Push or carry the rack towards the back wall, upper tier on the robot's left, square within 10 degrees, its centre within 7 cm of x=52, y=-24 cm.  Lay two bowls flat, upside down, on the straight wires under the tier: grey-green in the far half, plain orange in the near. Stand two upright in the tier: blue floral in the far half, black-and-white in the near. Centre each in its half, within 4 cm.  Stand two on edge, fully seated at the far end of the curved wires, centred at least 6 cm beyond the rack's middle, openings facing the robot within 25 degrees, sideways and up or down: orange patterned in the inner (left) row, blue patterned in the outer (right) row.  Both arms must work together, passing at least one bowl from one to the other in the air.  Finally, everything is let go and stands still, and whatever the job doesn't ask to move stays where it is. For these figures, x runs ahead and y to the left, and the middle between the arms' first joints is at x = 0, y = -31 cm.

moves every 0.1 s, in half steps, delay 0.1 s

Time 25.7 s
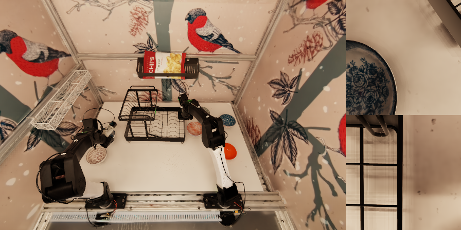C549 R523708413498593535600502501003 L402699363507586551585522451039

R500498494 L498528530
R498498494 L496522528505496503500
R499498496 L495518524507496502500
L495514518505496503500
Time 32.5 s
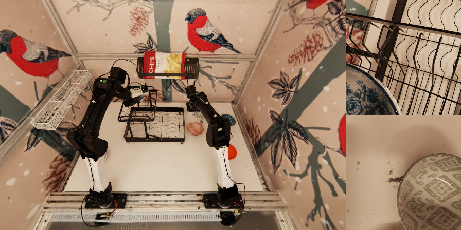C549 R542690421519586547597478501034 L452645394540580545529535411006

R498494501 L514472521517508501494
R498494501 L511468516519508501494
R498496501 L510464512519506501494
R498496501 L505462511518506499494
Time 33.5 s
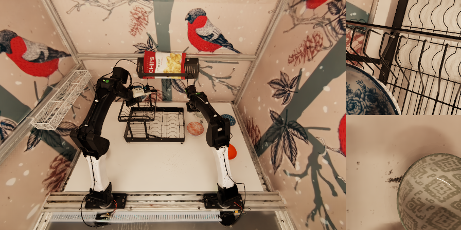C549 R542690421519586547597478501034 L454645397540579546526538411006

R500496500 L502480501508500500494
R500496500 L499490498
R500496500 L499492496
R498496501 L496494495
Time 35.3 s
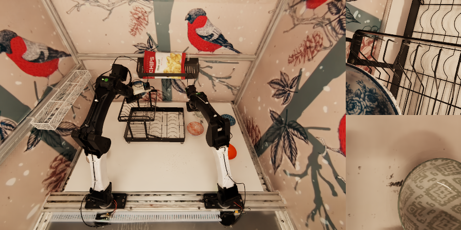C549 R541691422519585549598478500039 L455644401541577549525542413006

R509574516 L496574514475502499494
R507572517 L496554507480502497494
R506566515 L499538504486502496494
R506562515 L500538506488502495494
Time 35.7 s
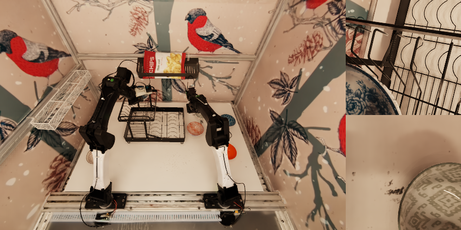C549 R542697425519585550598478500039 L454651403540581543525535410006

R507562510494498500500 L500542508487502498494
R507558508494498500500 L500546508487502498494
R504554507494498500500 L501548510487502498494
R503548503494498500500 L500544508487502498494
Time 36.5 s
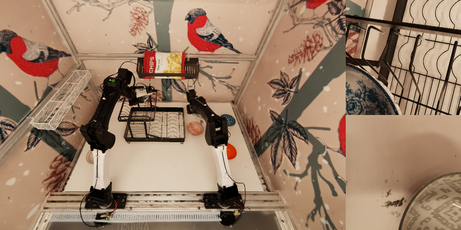C549 R544703427520585549597477500039 L455655404539583540525532409006

R501532502 L500518506496502495494
R499524502 L500508506
R499528498 L499510504496502495494
R501528496494498500500 L498510501494502495494
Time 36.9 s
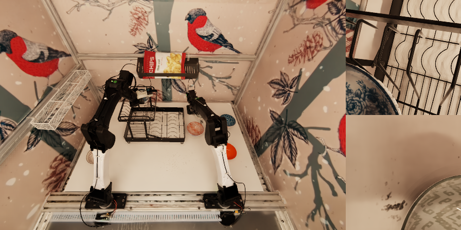C549 R544704428519585550598478500039 L455658404539583539525531408006

R501528496494498500500 L498510501494502495494
R503526495494500500500 L500510500
R501520496 L502512499
R501512498 L504514499
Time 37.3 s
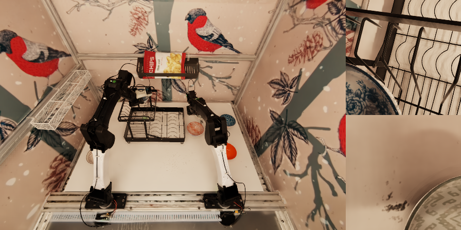C549 R544706428519586548598478501039 L454657405541582539526531408006

L502516499
L500512500
L499506498
hold
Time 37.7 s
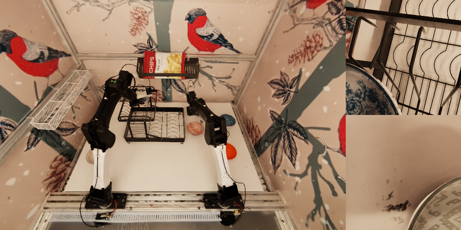C549 R544708428519586548598478501039 L454659405541583538525529408006

hold
hold
hold
hold
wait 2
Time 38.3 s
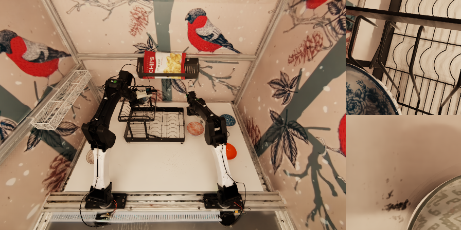C549 R544708427519586547598478501039 L454659405541583537525529408006

R501496502
R501496502
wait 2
R498498501500500500461 L499500498500500500518
R498498501500500500461 L499500498500500500518
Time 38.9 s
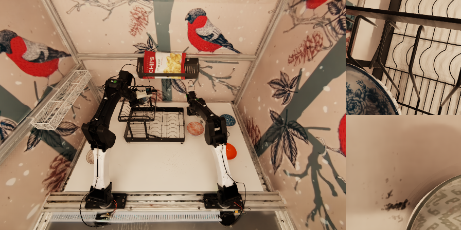C549 R544708427519586547598478501028 L454659405541583537525529408007

R500498500500500500483 L499500498500500500515
R498504499
R498506499500498500495
R498506499500498500495
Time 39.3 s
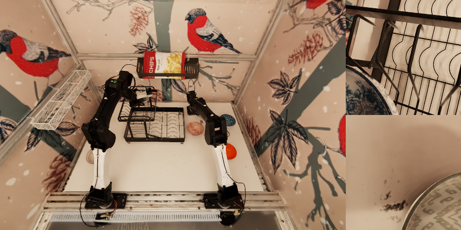C549 R544707428519586547597478501006 L454660405541583537525529407023

R498502499 L497488497
R497496497 L494480495
R496480495499498502495 L491464490
R497466490 L487452483503498497500
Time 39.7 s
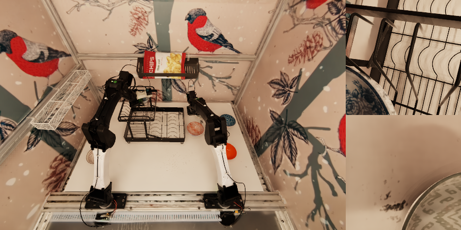C549 R544707428519586547597478501006 L454659404541583537525529408023

R495438476493498506495 L488442481503494489500
R493410462493496510495 L489450476497490484500
R493384448490496515496 L497422470500484473500
R494364437491494519496 L508388462505480461500
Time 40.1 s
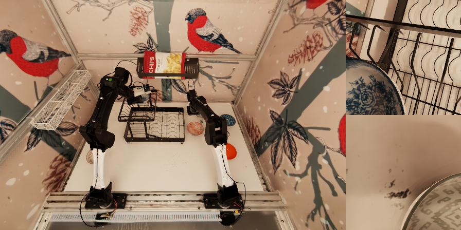C549 R543705424516589542598480504005 L453651403545580540528530409023

R499366452498498515496 L508404469505484467500
R500348450501498518496 L514416461498486463500
R500346442500496521496 L519436459490486459500
R493358425495494524496 L524466445478486460500
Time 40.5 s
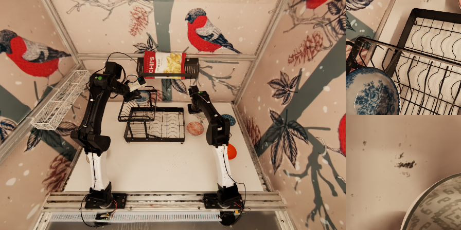C549 R542692416506594534599490509005 L455635395555570545540526412023

R486366417491494526496 L527480434474488462500
R484384423492494523496 L524484445480492468500
R473400420492494523496 L528492446480492468500
R464414412488494524496 L530502446478494467500
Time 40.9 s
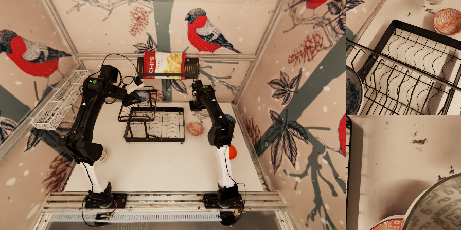C549 R540682409496596528599501511005 L457633384562567540547509412023

R465422414488496524496 L529506448477494471500
R457428415487496527496 L532498445478494469500
R447436411485496527496 L535494442480494466500
R447442417486496525496 L531498447481496470500
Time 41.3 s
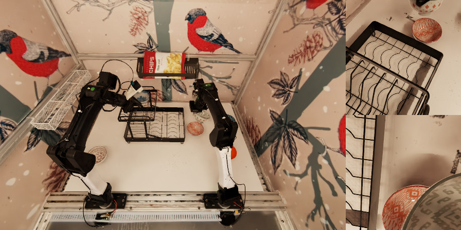C549 R536676399486597520599511512005 L461635373570563534550492414023

R444442414487496529496 L533502447478496469500
R442440413486496531496 L533508449476496467500
R451442425489496528496 L530514458477496471500
R445438426492496531496 L528516459475496470500
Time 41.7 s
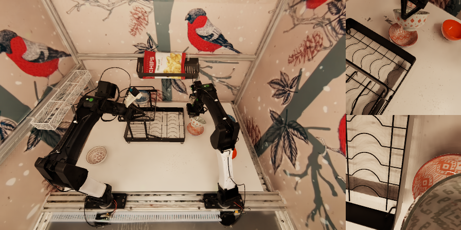C549 R527673387474596509596525512005 L465638360578556528550472418023

R441444419489496534496 L528520461474496468500
R448446428490496530496 L525522466478498473500
R440442430491496534496 L526524468475500472500
R436440429490496536496 L528526467475500470500
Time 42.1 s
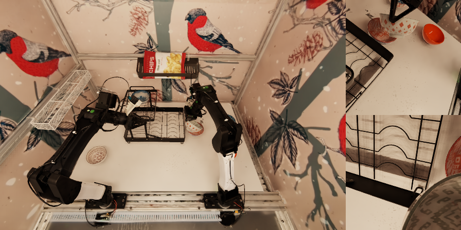C549 R521672379465594501593535511005 L467642353583550524547458423023

R445446431490496532496 L523526472478500473500
R440442428489496534496 L523530471475500472500
R437440425490496538496 L523528471476500467500
R445444433491496534496 L520526475478502473500
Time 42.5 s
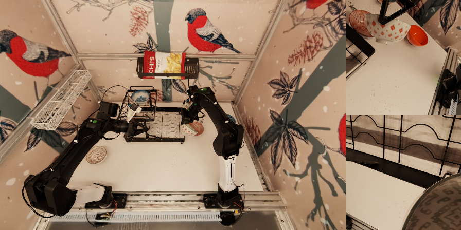C549 R514670371454589493588546509005 L469648346589542519542443430023

R442440427490496536496 L521526471475502472500
R437436425489494541496 L521524471475502470500
R445442433490496536496 L518524474478502475500
R442438427486494539496 L516524475476504474500
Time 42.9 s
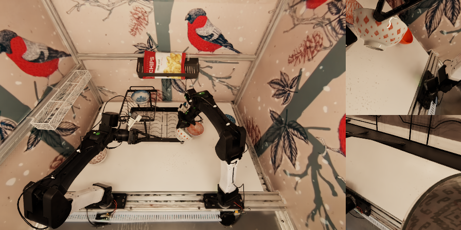C549 R507668362445582486582557507005 L471656339593533514534428439023

R439436426487494541496 L514522477475504472500
R447440432488494537496 L512524478476504476500
R450438433488494537496 L509518481479504477500
R454436441490494536496 L509508487483504478500
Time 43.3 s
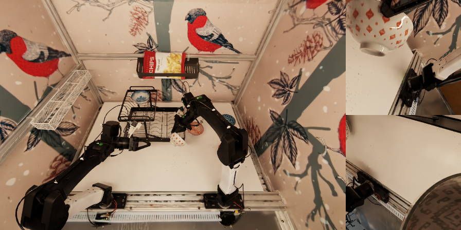C549 R500666354436574479575566504005 L472662334597524509525417450023

R459440443489496534496 L506512486484504482500
R462442447490494532496 L505510488485504484500
R470444454492496529496 L505502494490502488500
R474444460493496527496 L503500497493502490500
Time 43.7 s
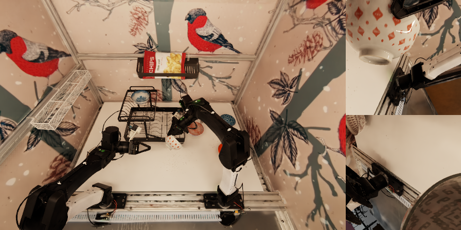C549 R495664348430567475569572501005 L473666330598516507518411458023

R479446462495496524496 L504500499493502492500
R479446462495494524496 L503504497494502493500
R480446460495494524496 L501508498494502493500
R480446460495494524496 L501508498494502493500
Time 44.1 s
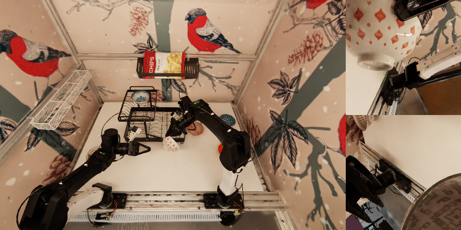C549 R492663346427563473565576499005 L473666329599512505513409461023

R481446457494494523496 L501508498492502494500
R485448463496494522496 L502504501495500497500
R489450468497496520496 L502504506
R492452473499496517496 L502504508
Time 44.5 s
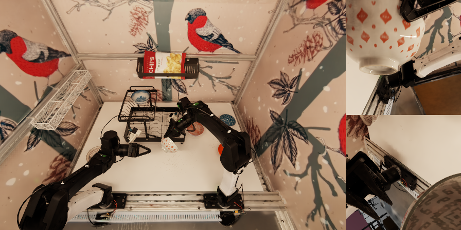C549 R491662344426560471563577498005 L473667328599510504511408462023

R493452475499496517496 L502504508
R493452475499496517496 L502506508
R493452475501496516496 L502506508
R493458477500496515496 L502506506
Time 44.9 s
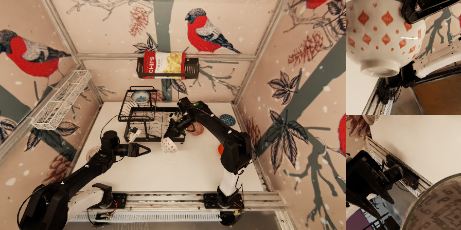C549 R491660343424559471562578498005 L473667328599510504511408462023

R495472483499496511496 L502506506
R498490492498498507496 L501504504
L501502504
R501506502
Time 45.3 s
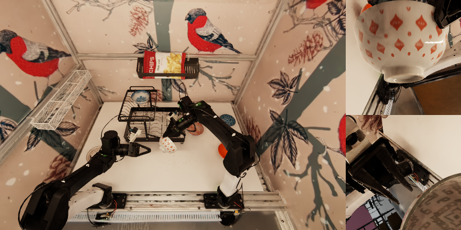C549 R490655341421554470557582499005 L473667328599510504511408463023

R501502504
R501502504
hold
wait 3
L507498502498500501540
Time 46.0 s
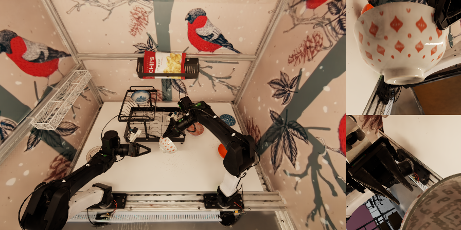C549 R490656341421554470557582499005 L473668328599510504511408463023

L515498502496502499540
L528496504494502500527
L538494508494502500507
L544490508
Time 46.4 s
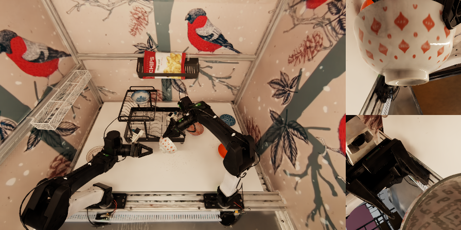C549 R490656340421554470557582499005 L476669328599511501511406467067

L543486513
L539482514503496497500
L530480516503496497500
L526480518505496496500
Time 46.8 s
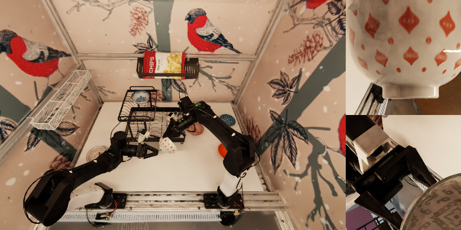C549 R490656340421554470557582499005 L483670327599513499512405470069

L521480515505496496500
L520484511505496496500
L520484511505496496500
L520484511507496496500
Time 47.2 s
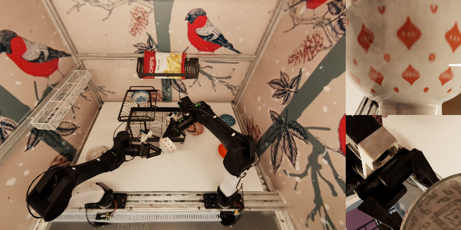C549 R490656340421554470557582499005 L486670328599513499512405471069

L520484511507496496500
L513482511507498496500
L507480510507498496500
L503480512507498496500
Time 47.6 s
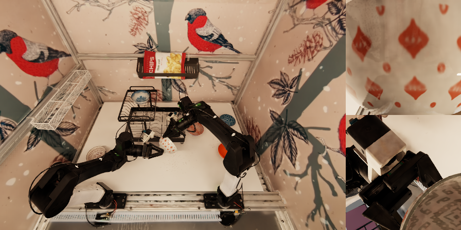C549 R490656340421554470557582499005 L489671328599513500512405471069

L503480510507498496500
L502482508505498496500
L502482508505498496500
L502484506
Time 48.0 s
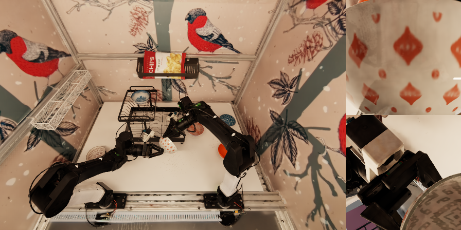C549 R490656340421554470557582499005 L489670328599512501512405470069

L501490504
L501494502
hold
hold
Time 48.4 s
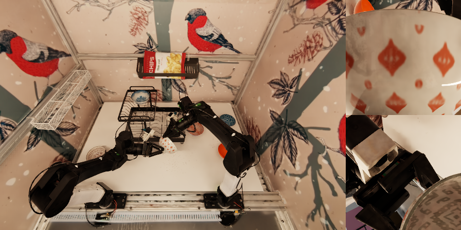C549 R490656340421554470557582499005 L489669329599511501511406469069

hold
hold
L500498500500500500460
L500498500500500500460
L500496500502500499460
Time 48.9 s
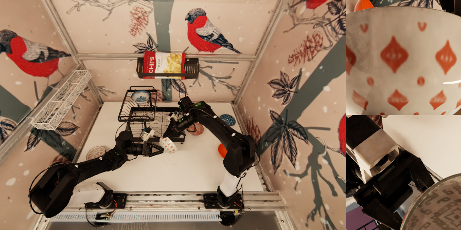C549 R490656341421554470557582499005 L489669329599512501512405470049

L500496500502500499460
L500496500502500499460
L500496500502500499460
hold
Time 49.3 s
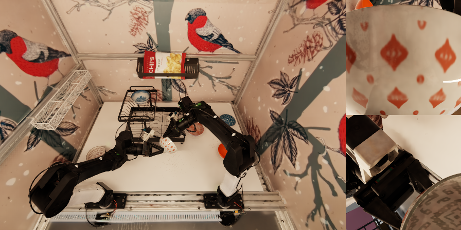C549 R490656341421554470557582499005 L489669329599512501512405470046

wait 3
R498500501499500498536
R498500501499500498536
R498500501500500500524
L499496498
L499496498
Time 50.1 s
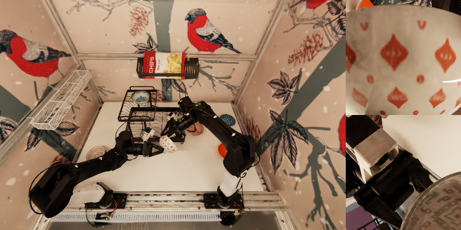C549 R490656341421554470557582499040 L489669329599512502512405470046

hold
R509494504
R519486509
R538468522505502496500
R551454533508504491500
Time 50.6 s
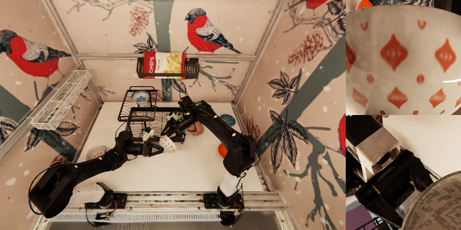C549 R491654341421554471556583500040 L489669329599512502512406469046

R544470529505504490500
R551478525509506481500
R559486525513510473500
R551492525512508476500
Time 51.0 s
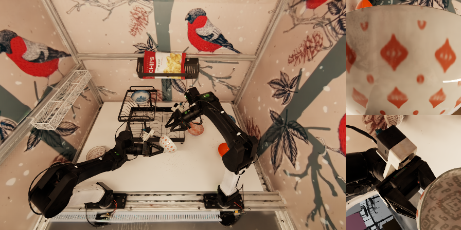C549 R496645347421557478557582505040 L489669329599512502512406469046

R564510519516510470500 L480500504496496499490
R572534511516510462500 L459500510491488498490
R582554501517508460500 L434504515484480496490
R587560492521508458500 L417518516476474496490
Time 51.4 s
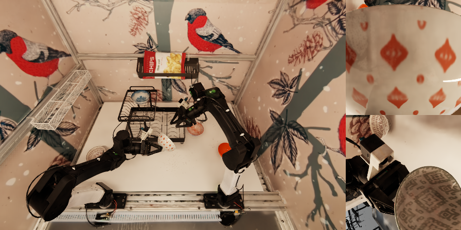C549 R503644350427567487566574510040 L486666331599510506511406468046

R581556485521506465500 L422532510470478498490
R579552492525504466500 L423534508466478497490
R579552500528504467500 L421532508463476494490
R574550506527504469500 L426534505463478494490
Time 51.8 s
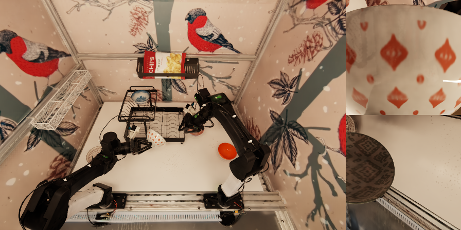C549 R515653346440580495578560514040 L471665335597507522512404476046

R579552506528504467500 L426536505462476492490
R581552508530504466500 L424538505460476491490
R575546508526504468500 L432540503462478490490
R579548506528504467500 L432540503459478489490
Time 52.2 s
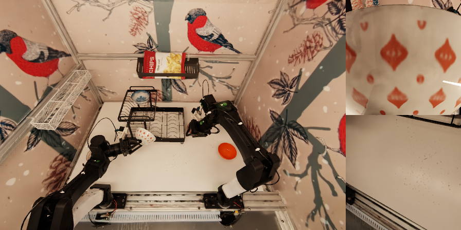C549 R524659344449586503585549518040 L459665338593506536511402486046

R581552508529504464500 L430540502459478487490
R576550505524506468500 L438540501461480486490
R579548506526506468500 L436542502460478484490
R582548510527506465500 L435546500459476481490
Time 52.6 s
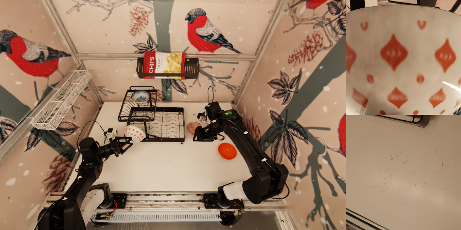C549 R534666343461591513591536522040 L447666341587506549509400496046

R577546507526504468500 L441544498461478482490
R579546508525504466500 L440544501463476479490
R584548509529506464500 L440542501462476476490
R575544508524506468500 L446538501464480477490
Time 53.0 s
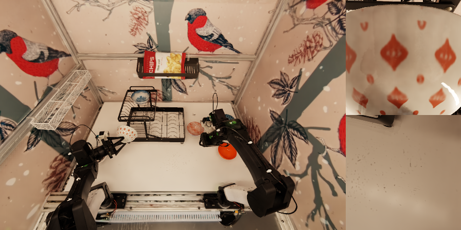C549 R544674341473594523595521523040 L436667343579506561504400506046

R579542506525506466500 L448538507464478475490
R582542512529506463500 L447534511463478471490
R576540509524506466500 L453526511468480476490
R573536508524506466500 L459520518468480476490
